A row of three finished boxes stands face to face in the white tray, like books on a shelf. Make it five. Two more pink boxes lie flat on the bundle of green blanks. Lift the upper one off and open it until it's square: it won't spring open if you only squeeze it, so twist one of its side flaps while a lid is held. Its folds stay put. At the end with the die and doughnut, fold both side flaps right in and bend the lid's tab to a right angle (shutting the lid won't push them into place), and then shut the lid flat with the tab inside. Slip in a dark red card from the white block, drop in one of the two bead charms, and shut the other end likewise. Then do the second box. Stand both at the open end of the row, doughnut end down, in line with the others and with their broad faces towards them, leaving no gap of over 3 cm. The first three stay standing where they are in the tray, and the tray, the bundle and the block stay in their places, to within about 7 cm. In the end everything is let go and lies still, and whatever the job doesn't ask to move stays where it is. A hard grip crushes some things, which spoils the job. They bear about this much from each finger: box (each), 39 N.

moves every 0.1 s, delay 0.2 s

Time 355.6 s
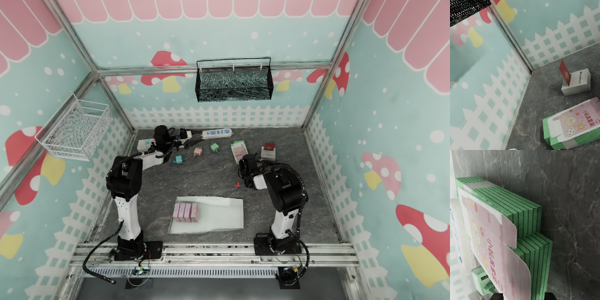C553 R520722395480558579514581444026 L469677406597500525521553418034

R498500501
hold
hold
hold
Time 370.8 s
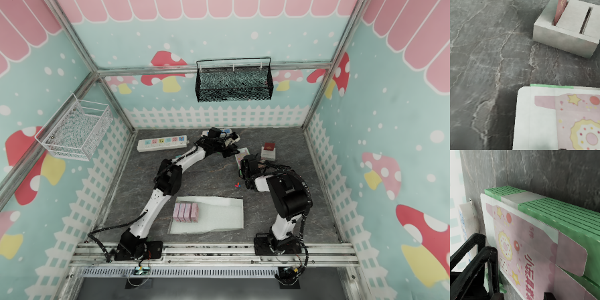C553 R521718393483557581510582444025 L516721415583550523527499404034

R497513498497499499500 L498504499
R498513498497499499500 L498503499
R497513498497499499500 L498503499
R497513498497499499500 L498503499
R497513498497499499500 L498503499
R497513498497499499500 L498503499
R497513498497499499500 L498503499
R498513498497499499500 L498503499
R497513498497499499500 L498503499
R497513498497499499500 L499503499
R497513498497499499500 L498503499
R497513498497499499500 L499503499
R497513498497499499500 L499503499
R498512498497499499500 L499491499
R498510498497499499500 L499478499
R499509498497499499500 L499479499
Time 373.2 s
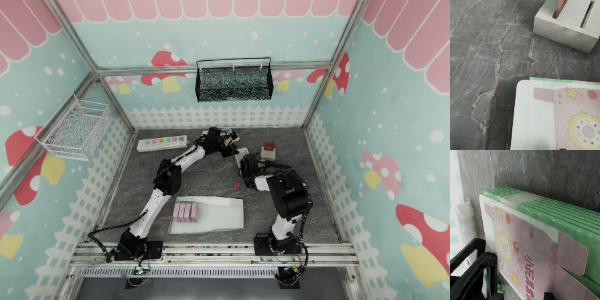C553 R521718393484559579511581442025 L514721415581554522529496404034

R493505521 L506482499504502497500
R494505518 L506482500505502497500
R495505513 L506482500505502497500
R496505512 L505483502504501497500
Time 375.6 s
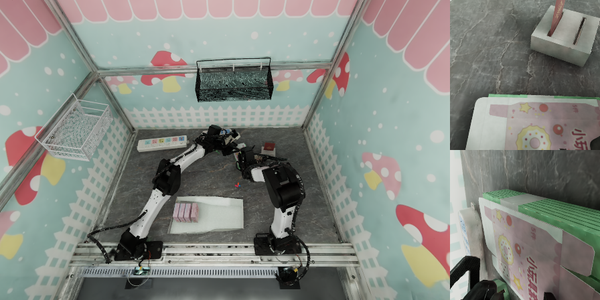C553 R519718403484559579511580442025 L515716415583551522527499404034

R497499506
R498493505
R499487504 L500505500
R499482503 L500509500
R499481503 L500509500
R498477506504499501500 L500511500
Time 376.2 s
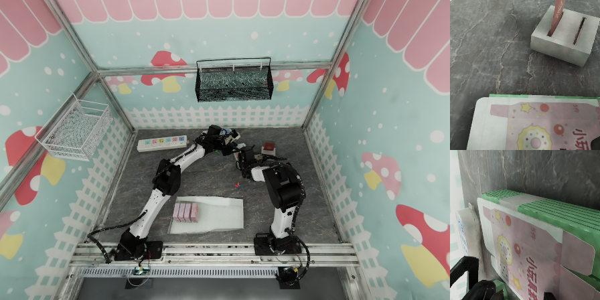C553 R519718402484561577512579440025 L515716415583551522527499404034

R497473509505499501500 L500511501
R497470511507499502500 L500512501
R496468513508499502500 L500512501
R495468516509499503500 L500516500
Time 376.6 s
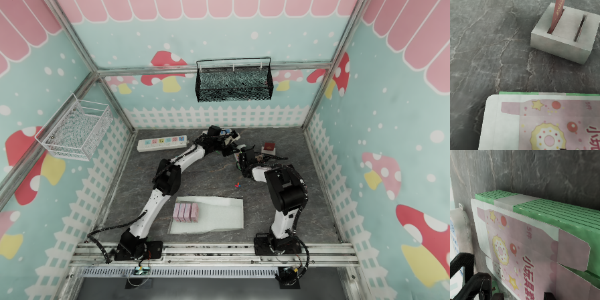C553 R520718399485566574513575436025 L515717415583551523527499404034

R494468518510499503500 L500518500
R493468519511499503500 L500521500
R493468519511499503500 L499519500
R493468519512499503500 L499518500
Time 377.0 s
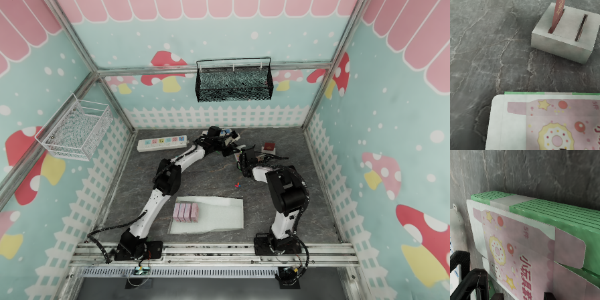C553 R521718398486568572513574434025 L515717415583550523527500404034

R493468519512499503500 L499518499
R493468519512499503500 L500516500
R494469518511499503500 L500516500
R494472516511499503500 L500516500
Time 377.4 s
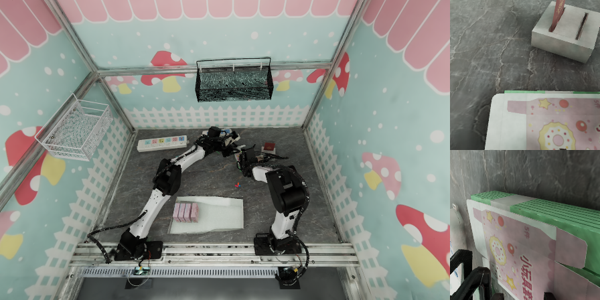C553 R520718399486567572514574434025 L515718415584550523527500404034

R496479512509500503500 L500516499
R497487508506500502500 L499515499
R499494505503500502500 L499512499
R499497503 L499507500
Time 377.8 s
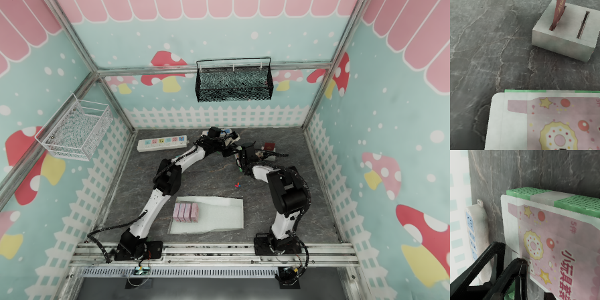C553 R519712402484561577513579440025 L516720415583550523527500404034

R500498501 L499506499
L499506499
L499506499
L499506499
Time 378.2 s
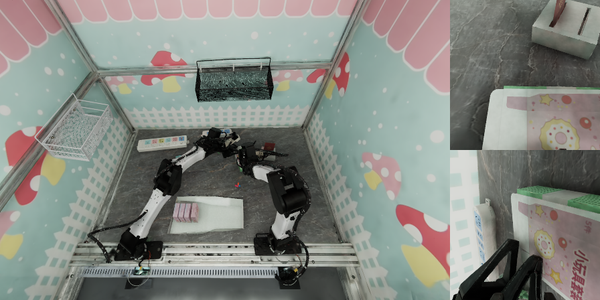C553 R519711403483560578512580441025 L516720415584550523526500404034

L499506499
L499506499
L499506499
L498505500
L498505499
L499505499
L499505499
L499505499
L498505499
L499505499
L499505499
R504502485500499499500 L499505499
R508502471 L499505500
R509505470499498499500 L498505500
R510509465499497499500 L499504499
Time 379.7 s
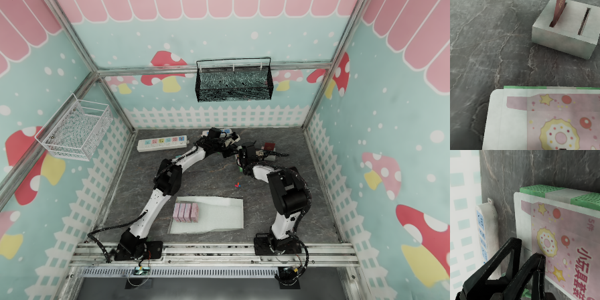C553 R519709402483559579511581442025 L516720415584550523526500404034

R510512463498496499500 L499504499
R509515466498497498500 L499504499
R508517470498497498500 L499504499
R506523475498497498500 L499504499
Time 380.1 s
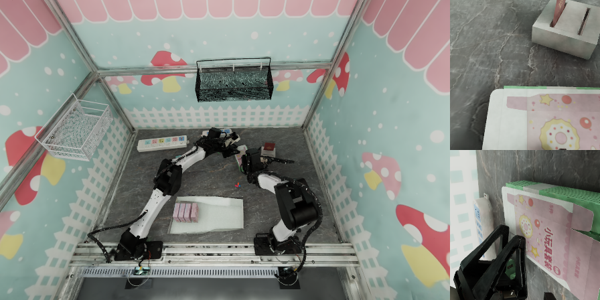C553 R522708391481558579511581443025 L516720415584550523526500404034

R505525477498497498500 L499504499
R504525485499497498500 L499504500
R501521493 L499504500
R501521496 L499504500
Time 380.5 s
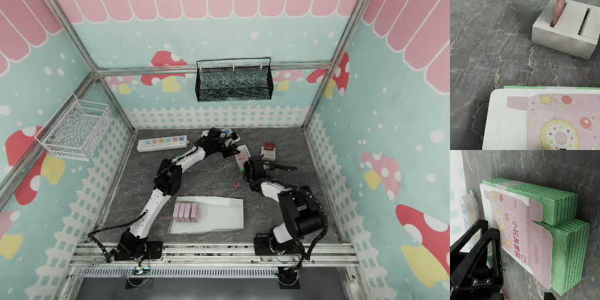C553 R524713384480560577513580441025 L516720415584550523527500404034

R500524496 L499504499
R501524495498499498500 L499504499
R501522496498499498500 L499504500
R500521497498499498500 L498504500
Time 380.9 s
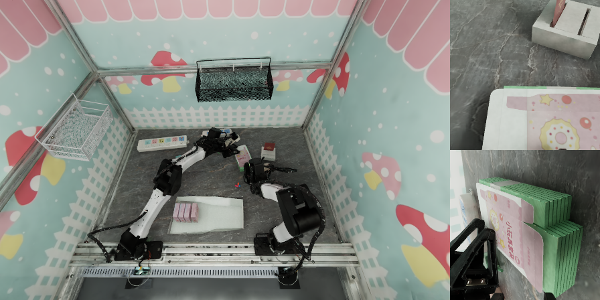C553 R524715384479558579512582443025 L516720415584550523526500404034

R501524497497499497500 L499504500
R501526497497499497500 L499504499
R501523496497499497500 L499504499
R501519495497499498500 L499504500
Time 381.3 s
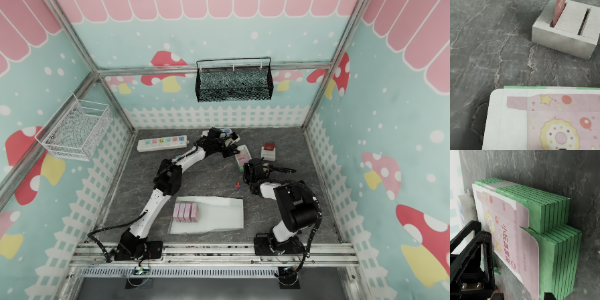C553 R524716385479557579512582444025 L516720415584550523526500404034

R501516494498499498500 L499504500
R502516494498499498500 L499504500
R502517494497499497500 L499504499
R502519493496499497500 L499504499
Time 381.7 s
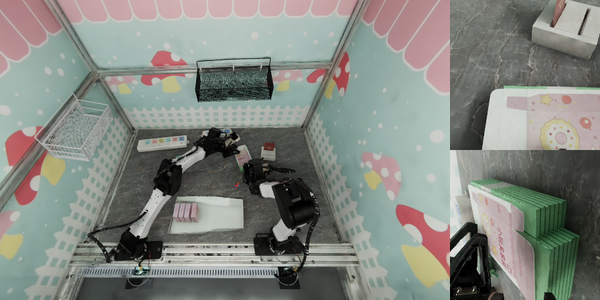C553 R524717386479557580512582445025 L516720415584550523526500404034

R502517493496499497500 L499504500
R501510495 L498504500
R500503498 L498504500
L499504500
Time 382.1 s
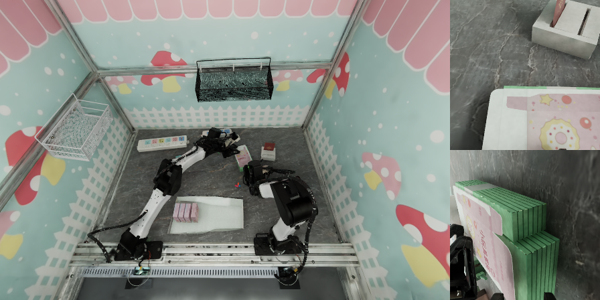C553 R524722384480560577514580442026 L516720415584550523526499404034

L499504499
L499504499
L499504500
R499501504 L499504499
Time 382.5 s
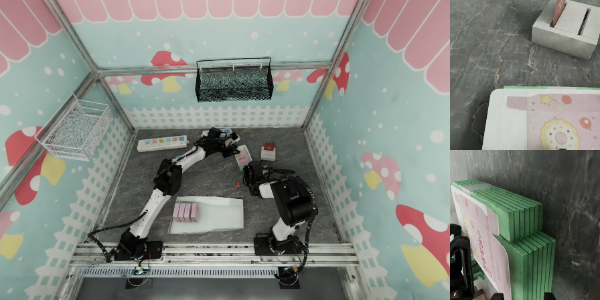C553 R524722384479560578515580442026 L516720415584550523526499404034

R498501508 L499504499
R497500512 L499504499
R495494517 L498504500
R494490520503499501500 L499504500
R494490520503499501500 L499504500
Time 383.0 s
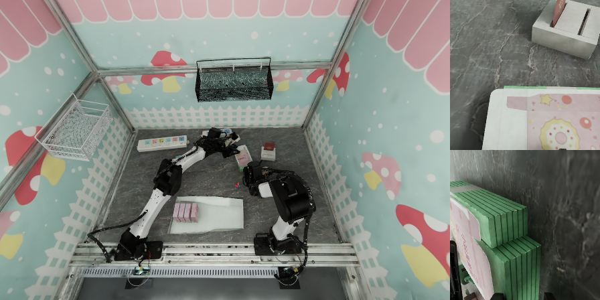C553 R524725384480562576516578440026 L516720415584550523526499404034

R495490517503499501500 L499504499
R495489518503500502500 L500505497
R495489518503500502500 L501504496
R495489518503500502500 L501505495498501502500
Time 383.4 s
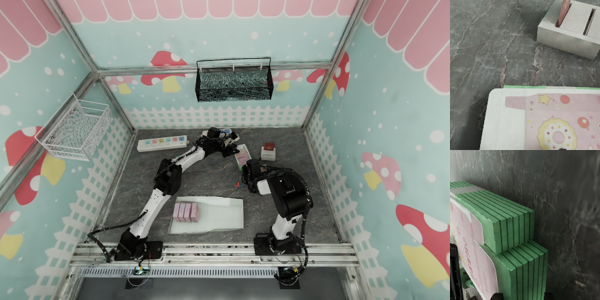C553 R523725387480562576516578440026 L515720416584549524528500404034

R495489519503500502500 L502505493497501502500
R495489519503499502500 L503504493497501502500
R495489520503499502500 L503505492498502501500
R495490517503499502500 L504504492498502501500
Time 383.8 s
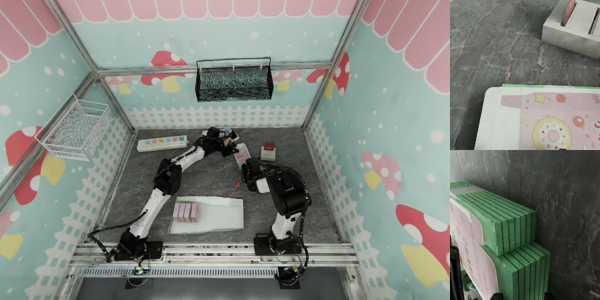C553 R523725389480562576516578440026 L514720417583550525529500404034

R496489514503500502500 L504504491498502501500
R497489512503500502500 L504504492498502501500
R497489512503500502500 L504504491498502501500
R497489512503500502500 L504504491498502501500
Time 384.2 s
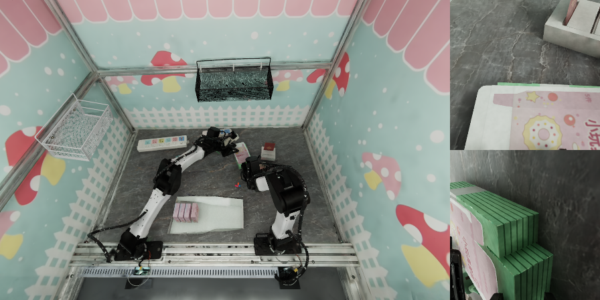C553 R522725391480562576517578440026 L514720417583550526529500404034

R496489512503500502500 L504504492498502501500
R497490511503500502500 L504504491498502501500
R497490510503500502500 L504505491498502501500
R497490510503500502500 L504504491498502501500
R497490509503500502500 L504504491493500499500
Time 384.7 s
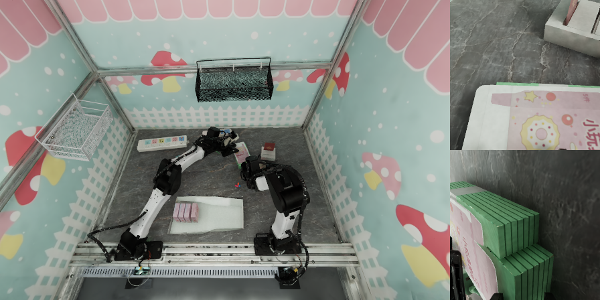C553 R522725392480562576517578440026 L514720418583550526530501404034

R497490509503500502500 L504503491489498498500
R497490509503500502500 L504503491486495497500
R497490509503500502500 L505502491484494496500
R497488509503500502510 L505501491487496497500
R497486509503500502510 L505501491489498498500
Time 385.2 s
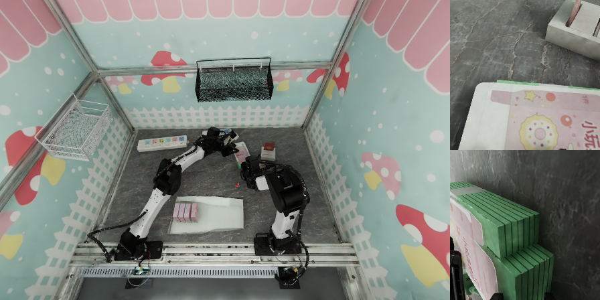C553 R522725392479562575517578440026 L514720418583550526533495406034

R497484509504500502506 L505502490492500499500
R496481510504500502500 L505501490493501499500
R495480511505499502500 L506501489494502499500
R495479512505499502500 L506501489494502499500
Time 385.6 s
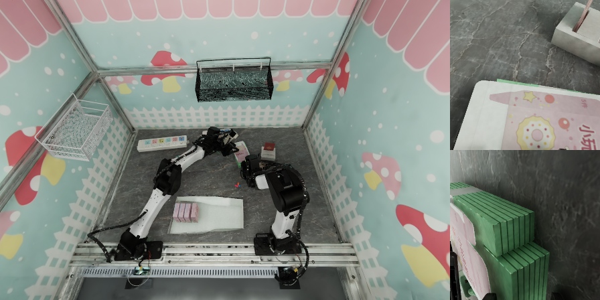C553 R522725392480564574517577438035 L514720418582550527537490408034

R494479515506499502500 L506501488494502498500
R494480517506499502500 L507501487494503498500
R493480519507499503500 L507502487494503498500
R493482520507499503500 L508502485494504499500
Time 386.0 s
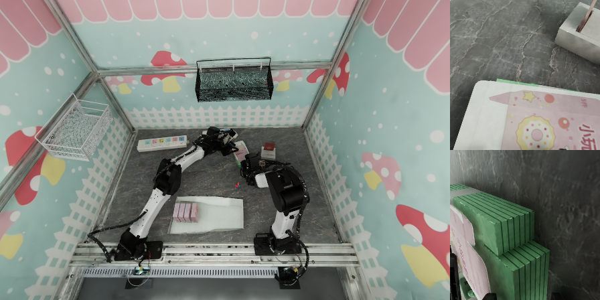C553 R522724393480565573517576437035 L513720419582550528538490408034

R493483519507499502500 L510502482493504499500
R492483519507499502500 L512502481493505498500
R491482517507499502500 L514501480494506498500
R491482518508499502500 L515501478493506498500
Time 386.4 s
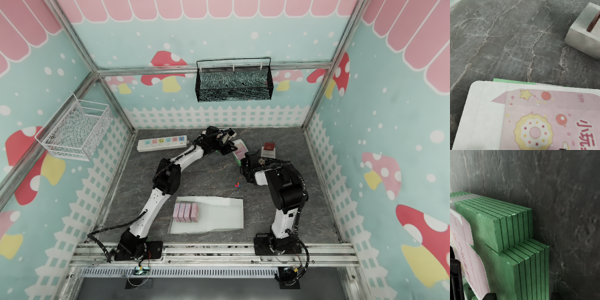C553 R522724396481566573517576437035 L511720421580551531541491409034

R491481519508499503500 L516501477493507498500
R491480518508499503500 L517501476493507497500
R491478517509499503500 L517501475493507497500
R491477516509499503500 L518501474493508497500
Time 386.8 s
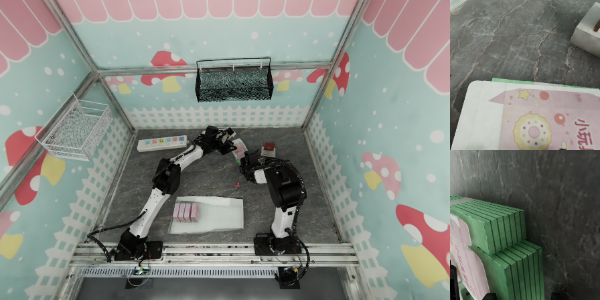C553 R522725398481567572517575436035 L511720422580551532542491410034

R491477515509499503500 L518502474492508497500
R490477515509498503500 L518502473492508498500
R490477515510498503500 L518502473492508498500
R490477515510498503500 L518501474493508497500
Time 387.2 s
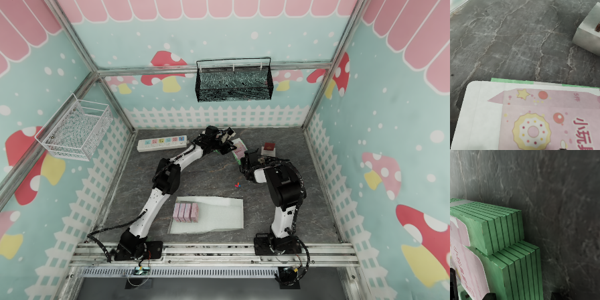C553 R522725398482567572517574435035 L510720422580551533542491410034

R491477515510499503500 L518501474493508497500
R491477515510499503500 L518501474493508497500
R491477515510498503500 L518502473492508497500
R490477515510498504506 L518502473492508497500
R490477515510498504506 L518502473492508498500
R491478514510499503500 L518502473492508497500
R491479514509499503500 L520501471492509497500
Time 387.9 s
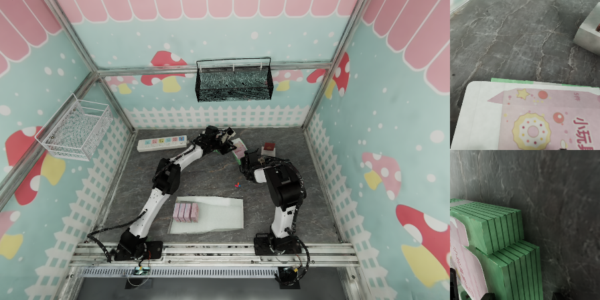C553 R522725398482567572517574435039 L510720423579551533543492410034

R491479514509499503500 L520501472493509497500
R491479513509498503500 L520501472492509497500
R491478513509498503506 L520501472492509497500
R491479513509498503506 L520501472493509497500
R491479513509499503500 L521501471493509497500
R492480512509499503500 L522501470493510497500
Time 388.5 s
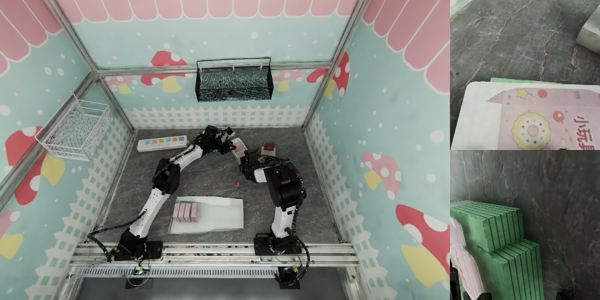C553 R522725399481567572517575436043 L510720423579551534543492410034

R492480512509499503500 L522501470492510497500
R491480512509498503500 L522501470492510497500
R491480512509498503506 L522501470493510497500
R491480512509498503506 L522501470493510497500
R492481511508499503500 L522501469492510497500
R492483510508499503500 L523501469492510497500
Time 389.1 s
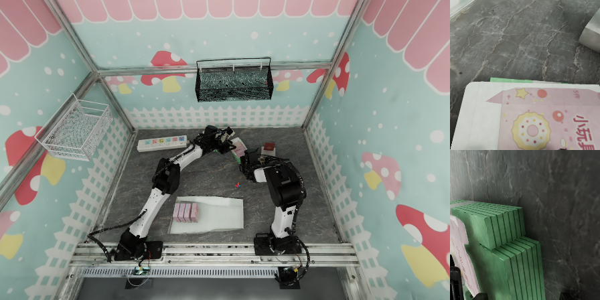C553 R522724399481566573516575436048 L509720424579551534544492411034

R493487507506499502500 L523501469492510497500
R495495500 L522501470493509497500
R496496500502499501506 L522501471493509497500
R496497500501499501506 L522501471493509497500
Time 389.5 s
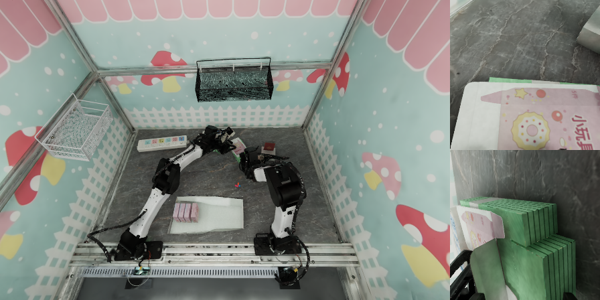C553 R521721402480561576515579441050 L509720423579551533543491410034

R496497499 L521502470492509497500
R497498499 L521502470492509497500
R498499499 L521502470492509497500
R499498499 L521502470492509497500
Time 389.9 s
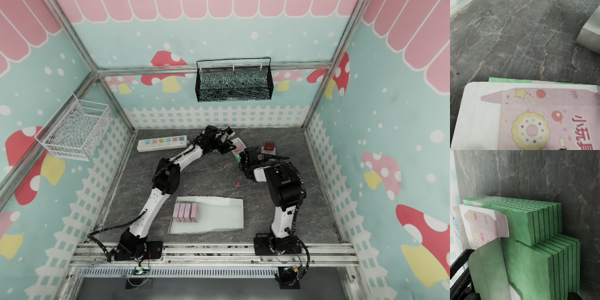C553 R521720402479560577515580441056 L510720423579551533543491410034

R499499499 L521502470492509497500
L521502470492509497500
L521502470492509497500
L521502470492509497500
L521502470492509497500
L521502470492509497500
L521502470492509497500
L520502471492509497500
L520502471492509497500
L520502471492509497500
L520502471492509497500
L520502471492509497500
L512501479492509497500
L503499487492509497500
L503490486493509497500
L503482484493508497500
L500469481495507497500
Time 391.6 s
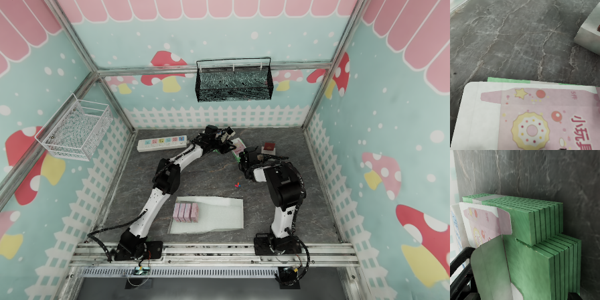C553 R520720402479560577515580441056 L510720423580551530541489409034

L498455480497507497500
R505491489 L487444478505507494500
R508484477 L476435480513508492500
R510481479503497504500 L469426486522508488500
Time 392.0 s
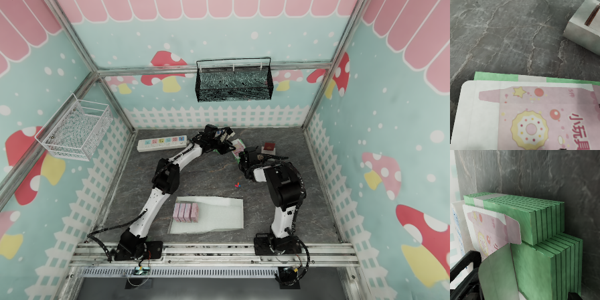C553 R519719402477559577515580442056 L508720418580555524538484409034

R508494485500497503500 L481427501524507487500
R507514490496498501500 L491427514525504486500
R508524492492499498500 L500426519523503487500
R508524492492500497500 L504426516521502488500
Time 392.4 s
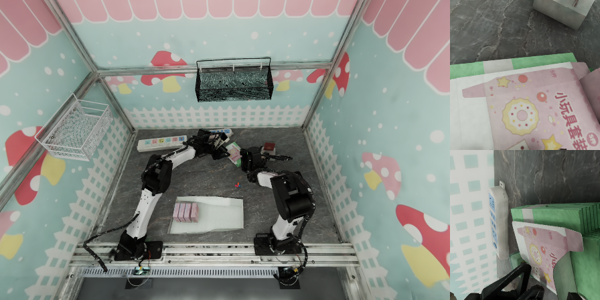C553 R519708399472550582511586451056 L500720410581555519533484407034

R509524493492501497500 L504426515520502488500
R509524493492501496500 L504426515520502488500
R509523493492501496500 L504429514519502489500
R507514495497497502500 L491428510524503488500
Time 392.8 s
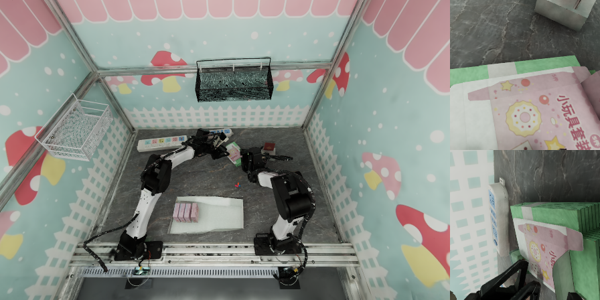C553 R519708398470550581511586451056 L500718410583553520532487406034

R505505500502493508500 L480435503527504487500
R503494506508489514500 L470446498528505488500
R497487509516481496527 L468455498529506489500
R491485507523474476527 L469458497530507489500
